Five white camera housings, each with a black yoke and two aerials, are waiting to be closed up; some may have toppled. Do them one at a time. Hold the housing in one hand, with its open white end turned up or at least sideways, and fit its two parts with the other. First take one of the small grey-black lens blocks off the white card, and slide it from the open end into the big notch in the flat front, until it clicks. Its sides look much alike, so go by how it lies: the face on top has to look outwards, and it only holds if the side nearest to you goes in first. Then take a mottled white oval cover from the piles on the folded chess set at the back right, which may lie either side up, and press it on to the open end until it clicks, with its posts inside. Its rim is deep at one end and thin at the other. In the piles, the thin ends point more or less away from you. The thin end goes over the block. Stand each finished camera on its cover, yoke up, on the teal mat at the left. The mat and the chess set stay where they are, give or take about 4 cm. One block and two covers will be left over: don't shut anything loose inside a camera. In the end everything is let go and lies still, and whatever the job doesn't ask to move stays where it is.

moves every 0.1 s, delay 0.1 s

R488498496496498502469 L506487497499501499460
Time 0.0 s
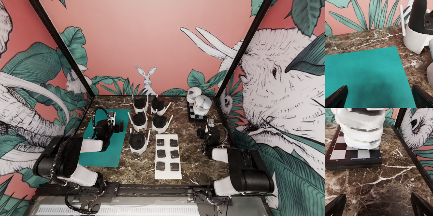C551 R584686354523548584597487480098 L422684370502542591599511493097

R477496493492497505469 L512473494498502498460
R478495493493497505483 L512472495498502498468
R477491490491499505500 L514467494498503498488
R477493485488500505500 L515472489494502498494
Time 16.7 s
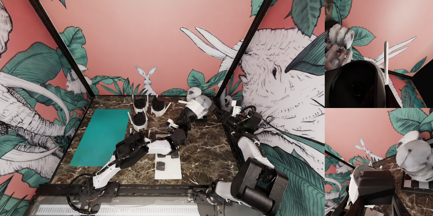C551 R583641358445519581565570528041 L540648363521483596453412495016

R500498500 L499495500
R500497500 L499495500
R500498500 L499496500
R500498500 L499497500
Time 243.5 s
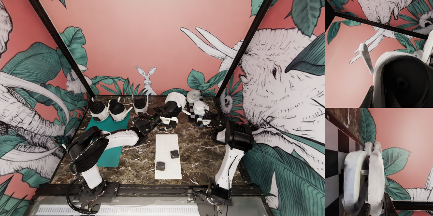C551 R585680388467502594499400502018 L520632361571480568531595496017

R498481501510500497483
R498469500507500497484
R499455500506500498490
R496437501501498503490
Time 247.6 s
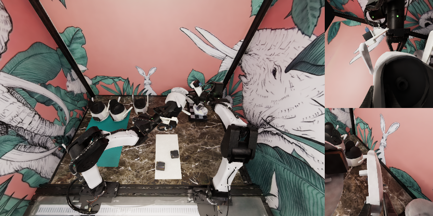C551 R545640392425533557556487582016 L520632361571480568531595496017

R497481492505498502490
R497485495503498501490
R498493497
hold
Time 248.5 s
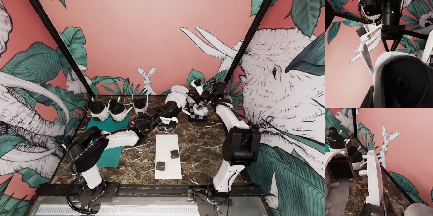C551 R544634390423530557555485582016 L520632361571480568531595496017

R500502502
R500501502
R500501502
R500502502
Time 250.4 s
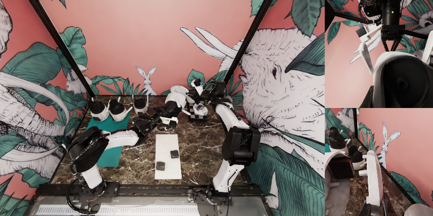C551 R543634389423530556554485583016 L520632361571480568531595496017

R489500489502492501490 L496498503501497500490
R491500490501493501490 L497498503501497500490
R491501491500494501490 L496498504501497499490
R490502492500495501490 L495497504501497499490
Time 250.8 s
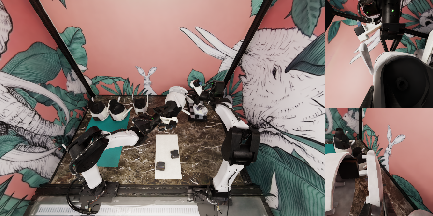C551 R541633388420528552549482585016 L519632361570480569531595497017

R489502492499495501490 L495497504501496499490
R491502493499496501490 L496497503501497499490
R494502494499497501490 L496497503501497499490
R497502495 L497497502
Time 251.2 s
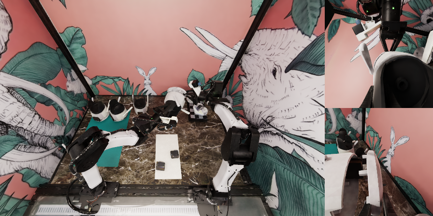C551 R539633387418528550547482586016 L519632362568480570531595497017

R498502495 L498497501
R498502495 L498497501
R498502495 L499497501
R498503496 L499497500
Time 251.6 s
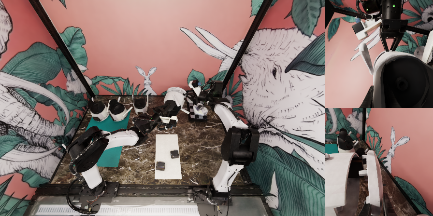C551 R538633387418528550546482587016 L518632362567480571531595498017

R498503497 L499498500
R499501497
hold
hold
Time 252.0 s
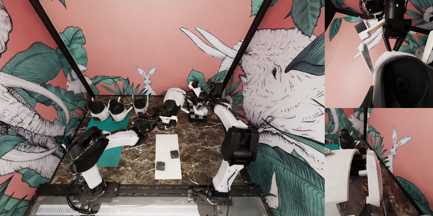C551 R538634386417528548545483587016 L518631362567479571532595499017

R500498499
R500498499
R500498499
R500498499
R500497500
R500497500
R500497500
R500497500
R500497500
R500497500
R500497500
R500497500
R500497500
R500497500
R499497499 L500502501
R497497499500499500490 L500503502500500501490
R494498498 L498503503499499501490
R493498498500498500490 L497501503500497500490
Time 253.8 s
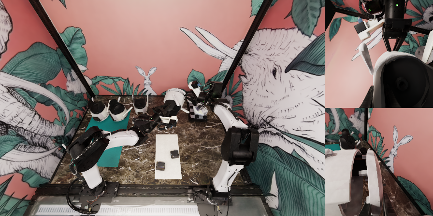C551 R537635385417528548545484588016 L518632362567479571532595498017

R491498498 L495499504499496500490
R489498498 L494499505499495500490
R484499491498495502490 L492497507500493499490
R479500483495491504490 L489495509500491499490
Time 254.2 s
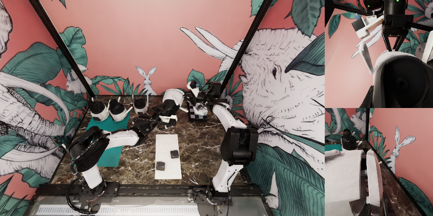C551 R535635385416528547544484588016 L517632364564479574532595499017

R475501476491487506490 L487494510501489498490
R470502469489484508490 L485493512501486498490
R468501465486483509490 L483491513500485497490
R465501461483481511490 L480490515500484495490
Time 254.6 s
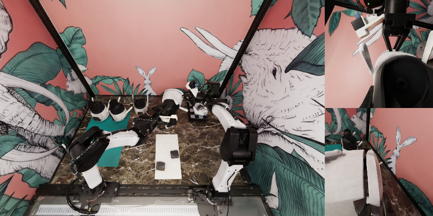C551 R534635385416528546543484589016 L516632364561479576533594500017

R466501462486481510490 L481491514500485496490
R468501463490481508490 L482491513500486496490
R469501463493480507490 L483492514500487498490
R470500463495479506490 L483493515501488499490
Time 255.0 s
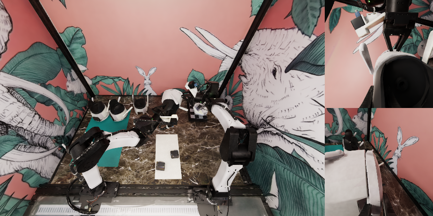C551 R533635384416528545543484589015 L516632364558479579534594500017

R473500464494480507490 L482493518502492500490
R475499464493481508490 L481492521502496499490
R477499464491481509490 L479491523502500499490
R478499463490481510490 L478491524502502498490
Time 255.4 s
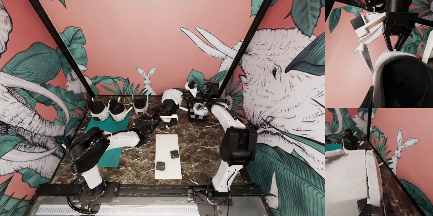C551 R533635385416528546542483589015 L516631364559479578534594500017

R477499462488481511490 L479491522503501499490
R476499461486481512490 L480490520503498499490
R474499460484480512490 L482490518504494501490
R473500460483481512490 L483491516505490502490
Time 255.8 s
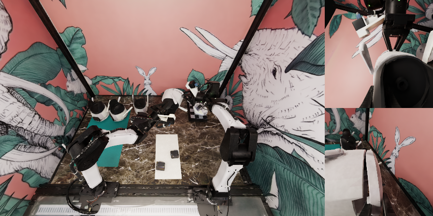C551 R534634385417528547544483588015 L515631365566478572533594498017

R471501460484480512490 L485491514503486500490
R469501460485480511490 L485491512502483499490
R468501460486479510490 L486492511501481498490
R468501460489479509490 L485492512500482498490
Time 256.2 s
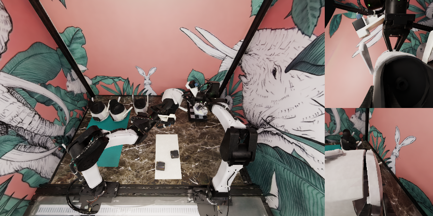C551 R534635385416529547544484588015 L515631365564478574533594499017

R468501461492479508490 L484492512500484498490
R470500462491480509490 L484492513501486498490
R471500462490480509490 L484492514501488499490
R472500462489480509490 L484492514501489499490
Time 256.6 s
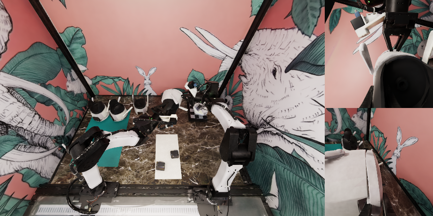C551 R533635385416529546543483589015 L515631364560479577534594500017

R472500462489480509490 L484492514501489499490
R472500462490480509490 L484492514501489499490
R472501462489480509490 L484492514501489499490
R472500462489480509490 L484492514501489499490
R472501462489480509490 L484492514501489499490
R480500471492485507514 L488494511501493500490
R487499480494490506510 L493496508501497501490
R494499489497494504508 L497498504501501501490
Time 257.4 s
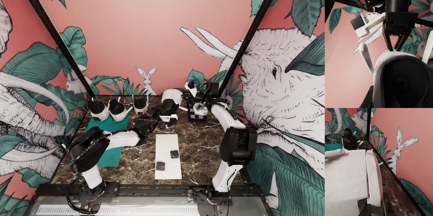C551 R533635384416529546542483589020 L515631364559479578534594500017

R502498499500500501500 L501499501501504502490
R514495492 L501500501501503502490
R526492484
R524493483
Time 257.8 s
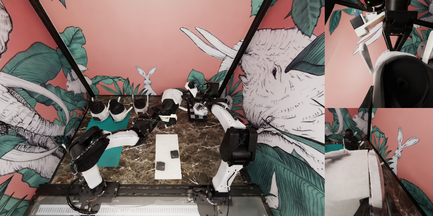C551 R534634383415529545542483589024 L515631365561479577533594500017

R513504480491503499500
R497519478482506498500
R487531474475509495500 L492501504495500502490
R485535474472512493500 L482503507489499503490
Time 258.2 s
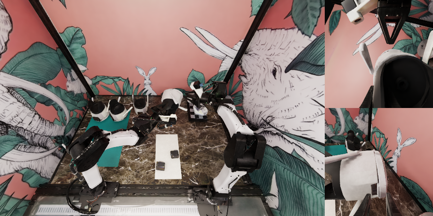C551 R537631377416531545544487589024 L515632365561479576532595500017

R488537474472515491500 L468504509483497504490
R492539474472518489500 L457500506479496502490
R499535483478515491500 L466494499484498499490
R501534483479516490500 L467498494482499499490
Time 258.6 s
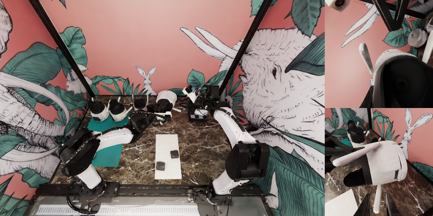C551 R530637368423547544551502586024 L506635370558495581526596487017

R502536481479517489500 L467507489478500500490
R503533483482515490500 L473512488479501501490
R502531479482515489500 L468511485478501501490
R504532477482516488500 L466512481477502500490
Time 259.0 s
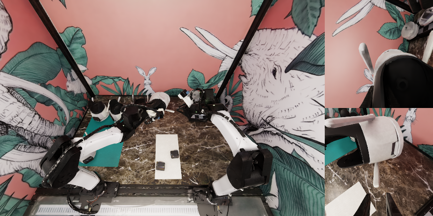C551 R528643361433560543560510579024 L496636369557509582525593472017

R505530480484514489500 L472511481480502500490
R504531477483515488500 L470511477479502499490
R505532475482517487500 L470513473477503499490
R505531478484515489500 L475513474479504499490
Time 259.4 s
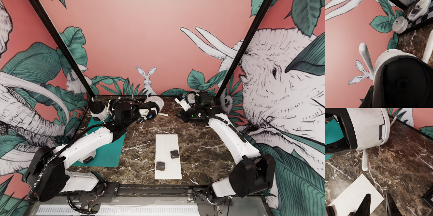C551 R526648354443571541569513572024 L485638365556524579524587456017

R505532475483515489500 L472512472478503500490
R506532474482517489500 L472513469477504500490
R506529477483515490500 L476510472479503499490
R504530474482515489500 L473505471479502499490
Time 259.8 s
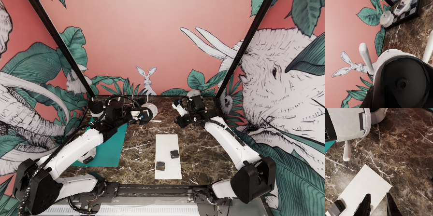C551 R524654346454581536577516562024 L475644359556541572522576439017

R505531472482516489500 L472501469479502498490
R505529474483515490500 L475499471481502498490
R505530472482515489500 L472501470480501499490
R506530471482516488500 L472505467478501499490
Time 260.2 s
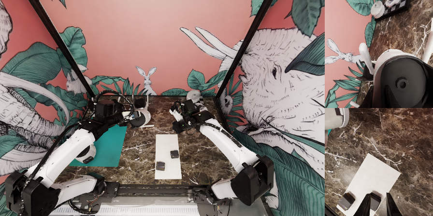C551 R522659338463589528583519552024 L464646354554554565523564427017

R506529473483515489500 L474506469480501500490
R506531471483515487500 L471507467479500500490
R508534469482516486500 L471508465478500500490
R509533471483515486500 L474506467480500500490
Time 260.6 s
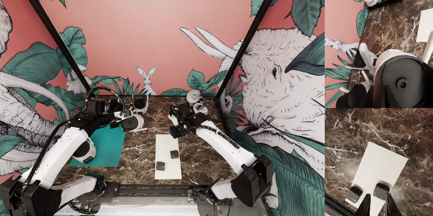C551 R520662329470594519589520541024 L453648349550565557526552418017

R511535469482515484500 L473509466478499500490
R513535468482516482500 L473513465476499500490
R513532470484515483500 L477514467476499499490
R515532471485514483500 L476516465475499500490
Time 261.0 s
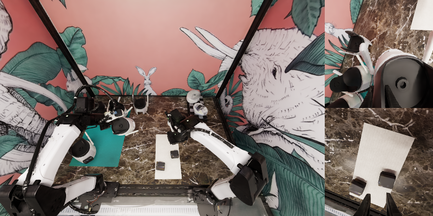C551 R519668320481598508594516530024 L440649345544574551531540414017

R518531472487514482500 L475516462474498499490
R517529476489512483500 L478514463476498498490
R516531482491510485500 L478516461475498498490
R515533490494508488500 L478518458473499498490
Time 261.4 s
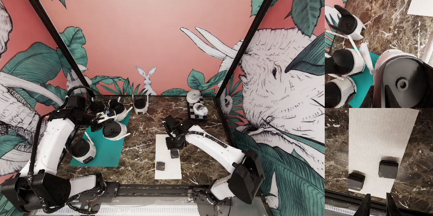C551 R520673312490599500598510519024 L429652341538583541536528411017

R514532494495506489500 L480517459474499498490
R511526498497504491500 L482525460474499498490
R508518501498502493500 L488530460476500498490
R508514501499502494500 L491531462478500497490
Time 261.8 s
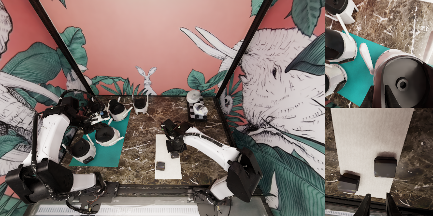C551 R522679310494600497599506515024 L418657337535589531539516409017

R509513500499502493500 L499533464480501496490
R509513499498502493500 L506532468483501495490
R509513499498502493500 L511529472485502494490
R508511499498501494500 L512524475487501494490
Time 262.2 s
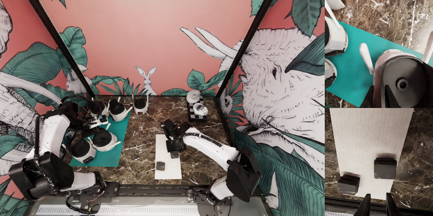C551 R522680310495600497599505514024 L414666333533591524539510408017

R506508499499501496500 L511518477488501495490
R504503500 L511516476488500495490
L512516475488500494490
L512517474487500494490
